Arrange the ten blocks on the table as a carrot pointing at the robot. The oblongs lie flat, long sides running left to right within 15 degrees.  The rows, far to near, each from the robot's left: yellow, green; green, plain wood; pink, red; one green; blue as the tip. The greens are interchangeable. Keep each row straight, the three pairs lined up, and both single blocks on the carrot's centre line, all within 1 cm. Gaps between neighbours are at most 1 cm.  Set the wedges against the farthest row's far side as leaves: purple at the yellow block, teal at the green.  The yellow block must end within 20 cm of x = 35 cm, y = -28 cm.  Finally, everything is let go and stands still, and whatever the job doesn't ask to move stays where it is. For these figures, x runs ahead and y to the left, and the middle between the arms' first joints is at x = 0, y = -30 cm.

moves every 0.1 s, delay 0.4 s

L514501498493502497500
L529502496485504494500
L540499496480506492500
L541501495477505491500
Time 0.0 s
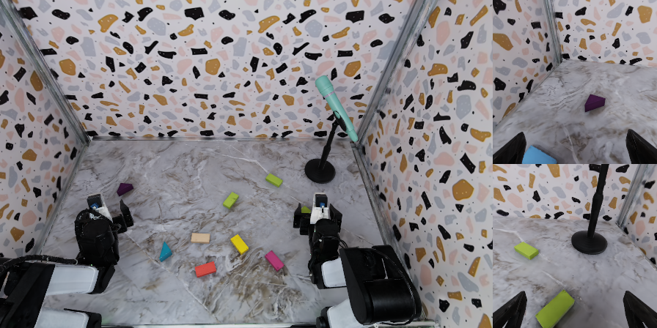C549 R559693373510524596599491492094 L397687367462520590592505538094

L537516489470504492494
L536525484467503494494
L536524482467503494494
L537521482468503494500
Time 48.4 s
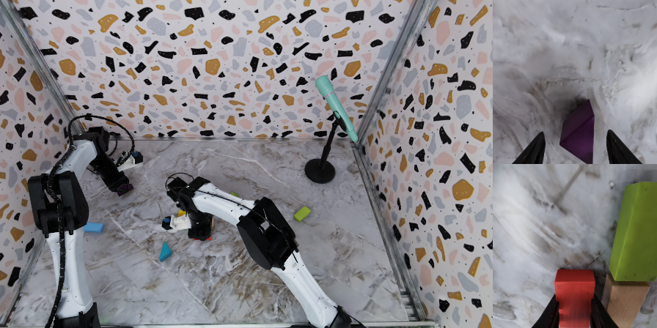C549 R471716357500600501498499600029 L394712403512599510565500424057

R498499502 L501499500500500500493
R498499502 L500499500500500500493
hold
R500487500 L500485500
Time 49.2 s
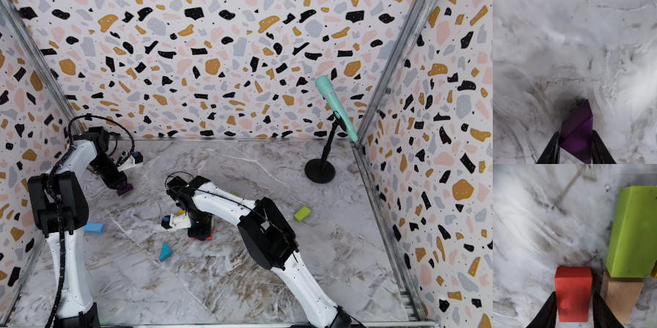C549 R471715358499600501498499600035 L394712403512599510565500424028

R543485483498518501500 L539471489500513500490
R537498486497516500500 L539478489500513500490
R532505490499517502505 L542479488502515500490
R528508491500518504505 L541481489503515500490
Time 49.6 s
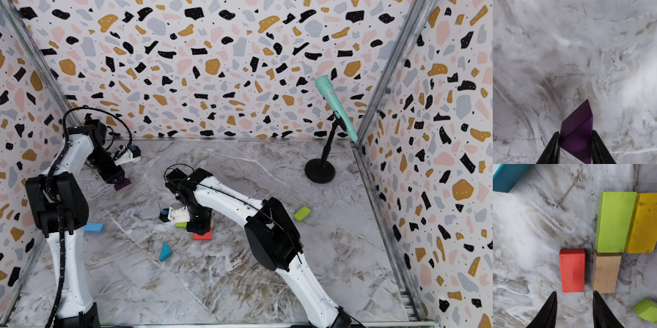C549 R472704357497600503501497600035 L394704403512599510565500424028

R529510488499517504500 L539483490504515500490
R529505489500518506506 L542483493505516500490
R528504491501519507506 L545484493505517500490
R527506490501518506500 L542484495506516499490
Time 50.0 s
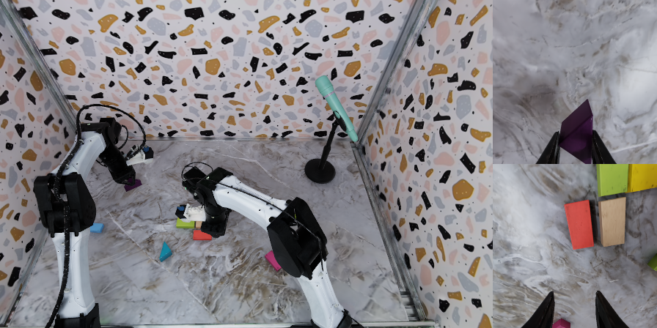C549 R485700352497600503517498598041 L406702399513599505556497417028

R528506489501518506505 L543484494506516499490
R529508489501519506505 L544484494506516499490
R528508489501518505500 L542484494506515499490
R529507489501518505500 L544484494506516498490
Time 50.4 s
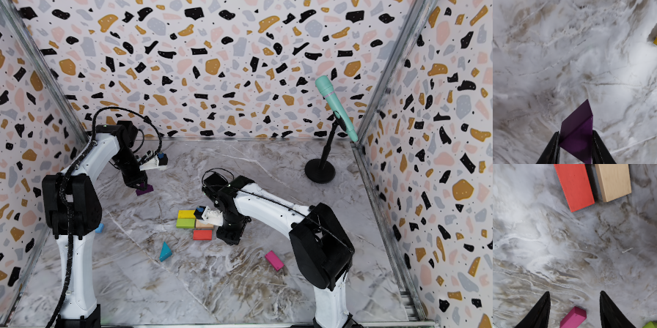C549 R497700348496600504535498594048 L418701395514599501544495410028

R529507489501518505500 L545484493506516498490
R529508489501517505500 L541484494505516498490
R531511488501518504500 L543487493505516498490
R532513488501519504500 L545490493505516498490
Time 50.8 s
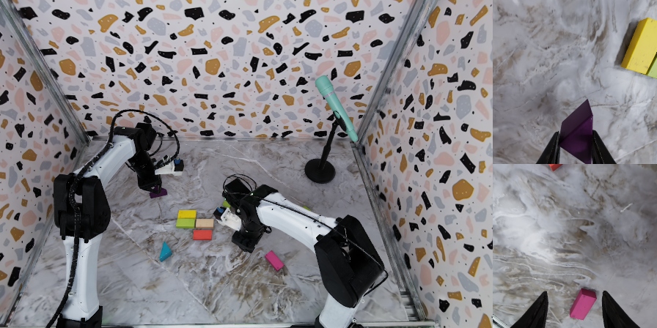C549 R508700343493599507552497585052 L431701392514599499531495405028

R528514489500516504500 L539492496505514497490
R523520491501514503500 L533499498505512497490
R518525493501511503500 L525506500505510497490
R511523495500508502500 L518506502504507497490
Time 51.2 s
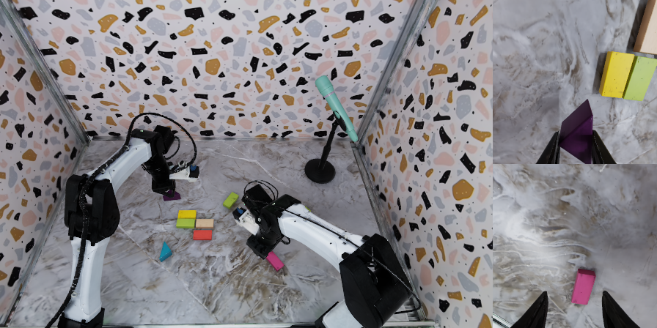C549 R519700339491599512567497574052 L443701388513599498517496402028

R504524499500505502500 L511511502503505498490
R498523503501502502500 L509512504503504498490
R498524502 L509513502502504498490
R499525500 L508513501502504498490
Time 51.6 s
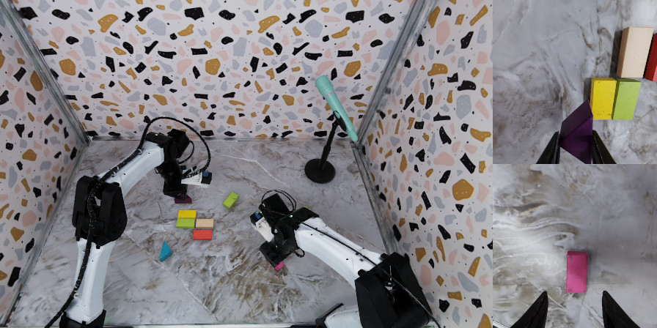C549 R528704336491599514577498564052 L452703386514599498507497400028

R499525500 L509513502502504498490
R499524500 L508513501502504498490
R500522499 L509510501502504498490
R500518499 L508508498502504498490
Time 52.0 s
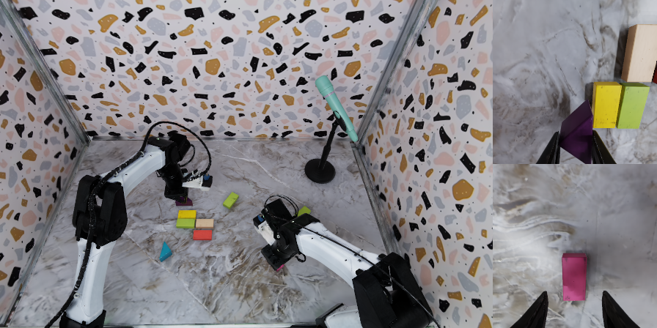C549 R528708336490598516579498562052 L452707386514599499507498400028

R500517498 L509506496502504498504
R501516497 L509504493502504498490
R502516496 L509498496503504498493
R502515495 L509496498503504498493
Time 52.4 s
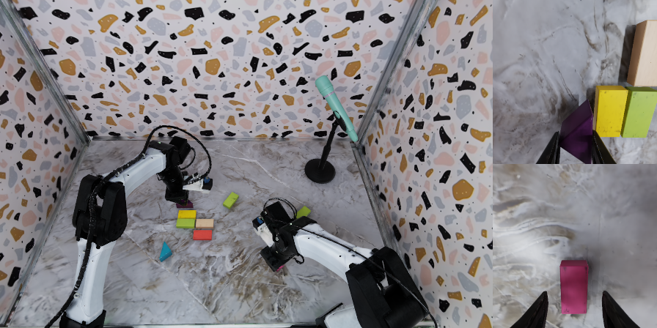C549 R528712337490598516579498562052 L452710386514599499507498400028

R502514495 L509496498502504498493
R502513495497500500500 L509496498502504498490
R502513495497500500500 L509496498502504498490
R502511495497500500500 L509496498502504498490
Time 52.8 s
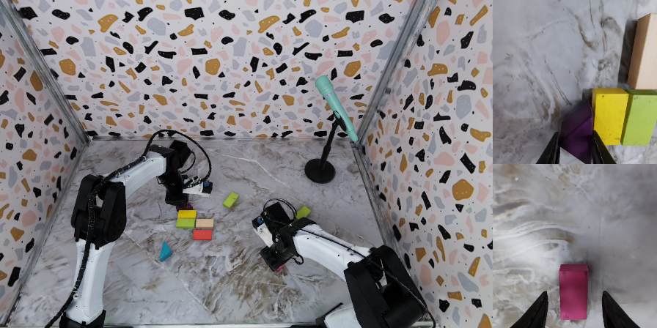C549 R527712337490598517579498562052 L452712385514599499506498400028

R500506498 L508496498501503498490
R498502500 L506496499
L503496500
L500496501
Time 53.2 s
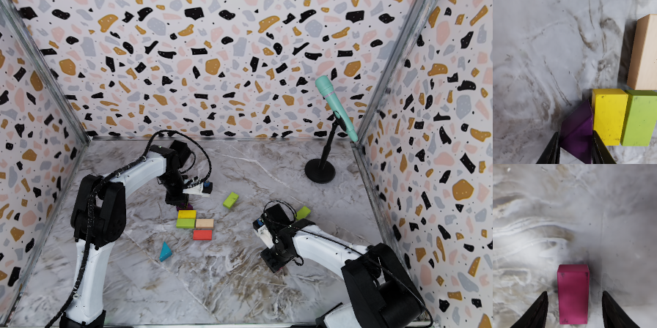C549 R528715336490598515579498561052 L453712384514599499506498400028

L499496501
L499496502
L499497502
L499497501
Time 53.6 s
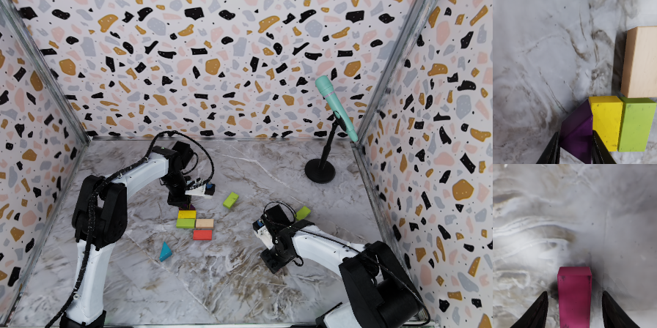C549 R528716336489598515579499561052 L455712384515599499503499400028

L499497501
L500497501
L500497501
hold
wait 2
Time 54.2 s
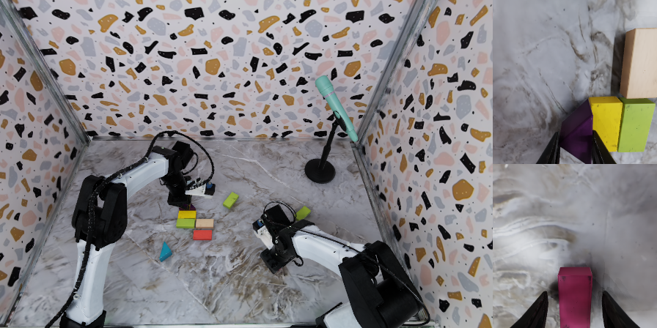C549 R528716336489598515579499561052 L455712384516599499503499400028

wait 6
R501500500500500499468 L500499501501500500514
R501500500500500499468 L500499501501500500512
R501500500500500500483 L500499501501500500509
R501500501500500500494
R500499500500500500494 L499503500
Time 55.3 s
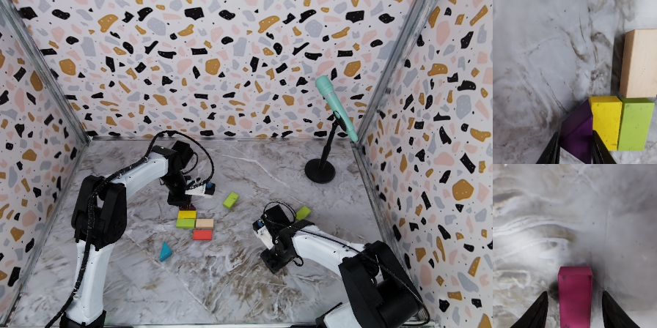C549 R528716336489598515579499561045 L455712384516599499503499400029

R500499500500500500494 L499503500
R500485500500500500504 L500489500
R500472500 L500475499
R492459503501498500500 L499469500
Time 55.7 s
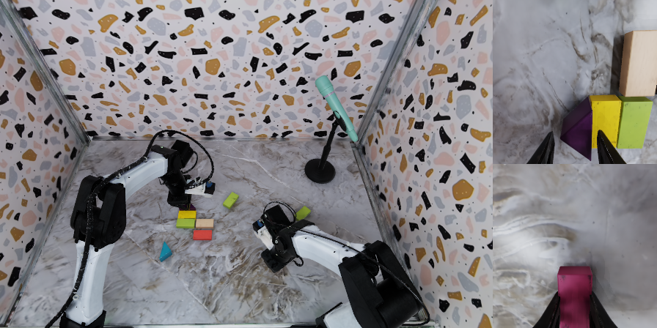C549 R528716336490598514579499561027 L455711384516599500503500400040

R483450509503495501500 L496470499
R485461509503496501500 L495481496
R478473506501492500500 L493489494496499502500
R472481504500489500500 L491491495496498502500
R469484507501489500500 L491492497497498501500
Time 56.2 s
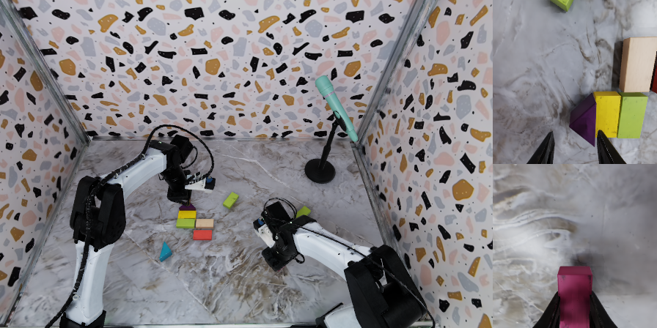C549 R527708336490599513578500562027 L456703386517598503503503400040

R463487512502487501500 L488493499497497501506
R461491513502486501500 L485493500497497501506
R457493514502485501500 L485491502498496501500
R454494514502484502500 L485492502498496501500
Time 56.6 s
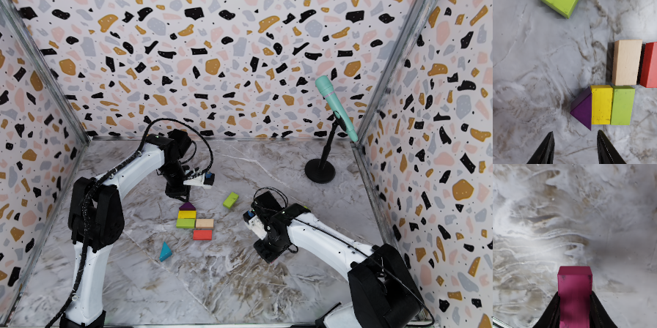C549 R520702337489599512573500568027 L455700385517599502503502400040

R453493514502483502500 L484494501498496501500
R454493514502483502500 L484495501498496500500
R453493513502483502500 L483495502498496500508
R453493512501483503500 L482495503499496500508
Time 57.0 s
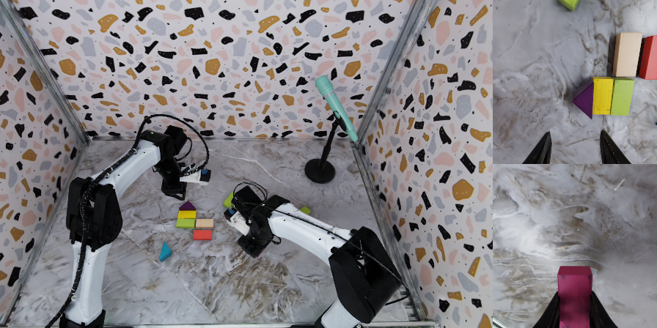C549 R508701341489599510562499579028 L452697386517599502506501400045

R453494511501483503500 L484494503499496500500
R453494510500482502500 L483496503499496500500
R453494510500482502500 L483496503499495500500
R454495509500482502500 L482497503499495499500
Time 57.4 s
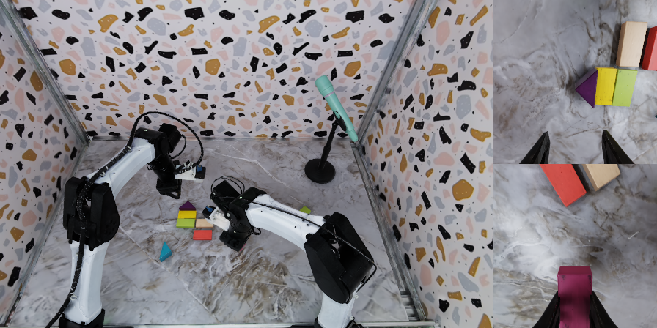C549 R496701345487599509550498586028 L448696387516599502509500400050

R455495508500482502500 L481497504499495499500
R455496507500482501500 L481497504499495499500
R455496506499482501500 L482497503499496499500
R455499505499482501500 L483497504499496499500
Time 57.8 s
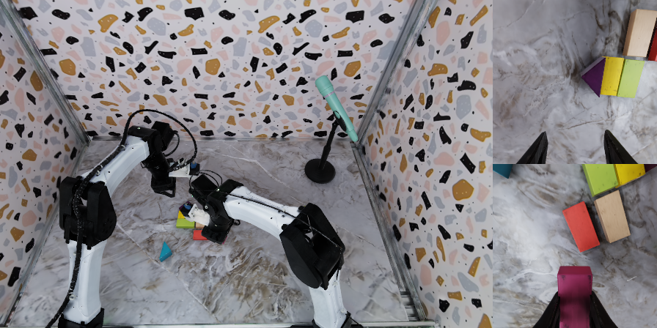C549 R482701350485599508536498593028 L443696389516599503514500401052

R457503504498481500500 L482498504499495499500
R463505503498483500500 L484499504499496499500
R471512500498485500500 L481502504498495499500
R479518497498488499500 L480504504498495499500
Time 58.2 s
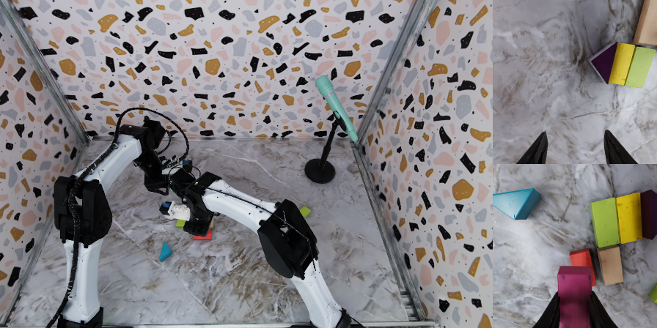C549 R467701354483598506520497598028 L437695390516599503519500402052

R487513496498491499500 L485504503498496499500
R490515496498494500500 L485509503497496499500
R493514496499496502500 L487511503497497499500
R493512497499497503500 L489511502497497499500
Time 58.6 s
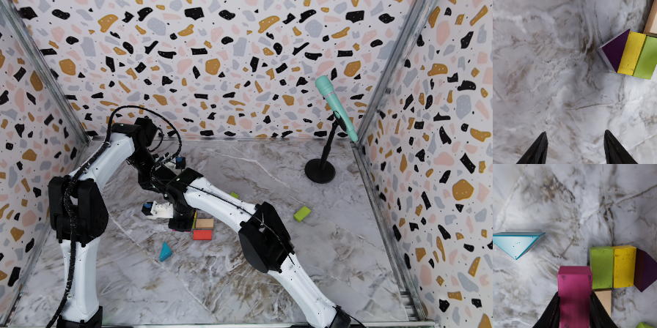C549 R456704358482598504506497600028 L432694392517598505524501403052

R494514498499498502500 L490514502497498499500
R492509500500498503500 L493515501497498500500
R492509500501498504500 L495517500496499500500
R495511499500498503500 L495517500496499500500
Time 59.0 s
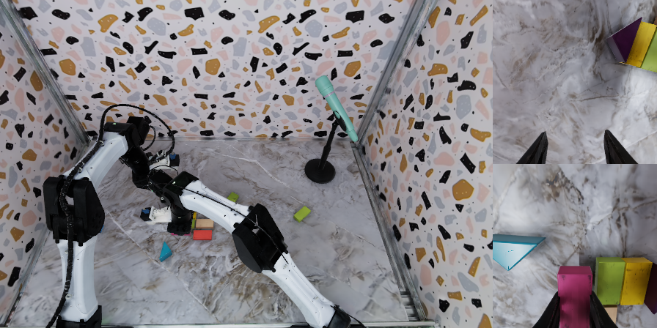C549 R455710357486599501501499600028 L427694393517598506528501404052

R498508500 L495518500496499500500
R497500503501498504500 L495519500496499500500
R498497505501499504500 L496520500496499500500
R499496504501499504500 L496521499496499500500
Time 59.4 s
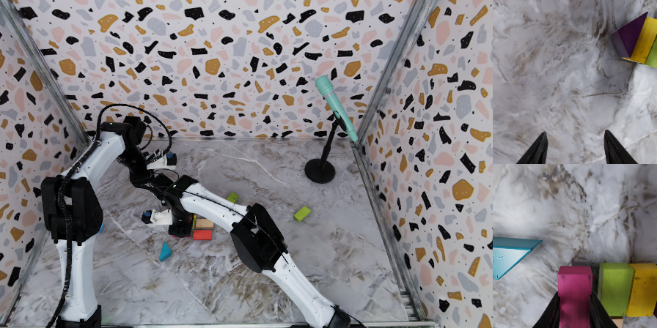C549 R455713357485599501500499600028 L426694394517598506529501404052

R499496503500499504500 L497521498496499500500
R499496503501499503500 L497521497495499500500
R499495503 L497519497495500500500
R499495503 L496517498496500500500
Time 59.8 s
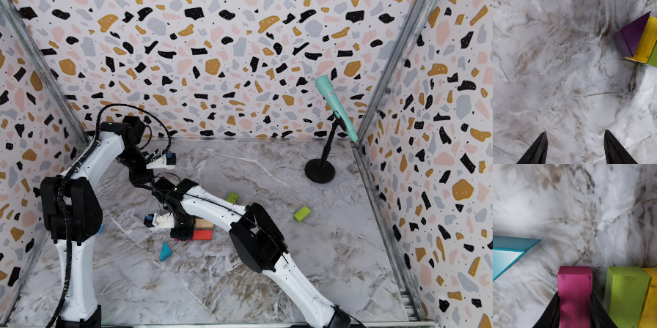C549 R456716356485599500499500600028 L426694394517598508530502405052

R499495503 L497517498496500500500
R499495503 L497517498496500500500
R499495502 L498515497496500500500
R499495502 L500511497497500499500
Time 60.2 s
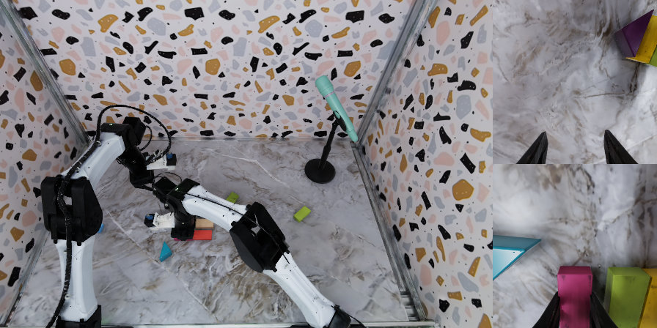C549 R456716356484599500499500600028 L425695394517598507530502405052

R499496502 L500504498
R499496502
R499496502 L501498501
R499496501 L501498501
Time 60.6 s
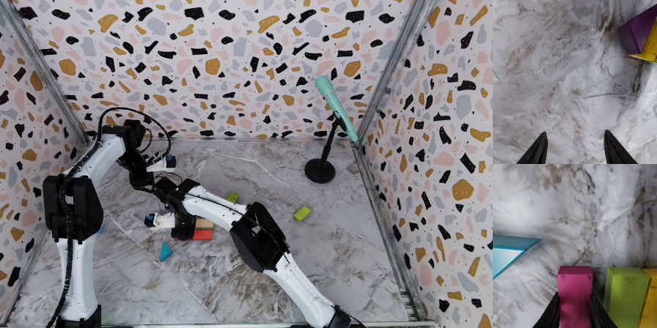C549 R456716357484599500499500600028 L425699394517599504530499405052

R498496500
R498496499
R498496499
R498496499
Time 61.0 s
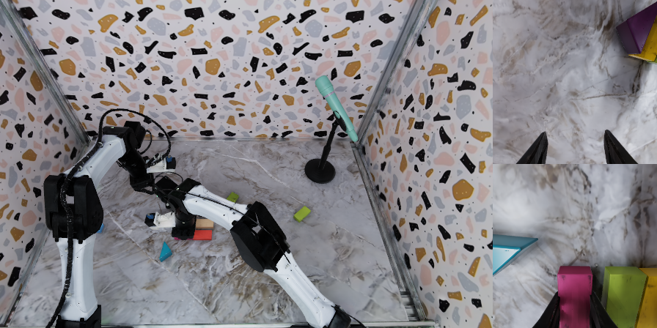C549 R456716357483599500499499600028 L425700394518598503530498405052

R498496500
R499497500
R499498500
R499498500
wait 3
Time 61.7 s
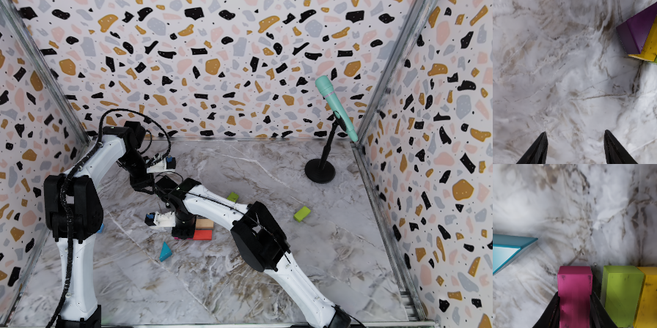C549 R456715357483599501499499600028 L425700394518598503530498405052

hold
hold
R500499501500500500514
R500499501500500500506
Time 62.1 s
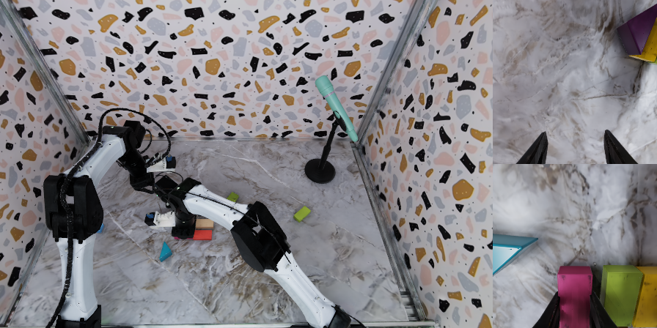C549 R456715357483598501499499600028 L425699394518598504530498405052

hold
hold
hold
hold
hold
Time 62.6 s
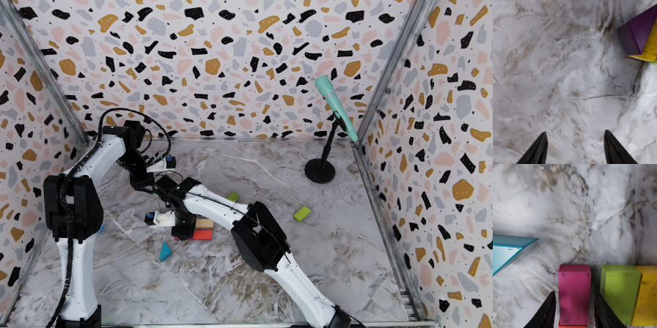C549 R455715358483598501499499600036 L425699394518598504530499405052

R500486500
R500471500
R500464500
R510471499499502499500
R522482498497504496500
R536491500497507495512
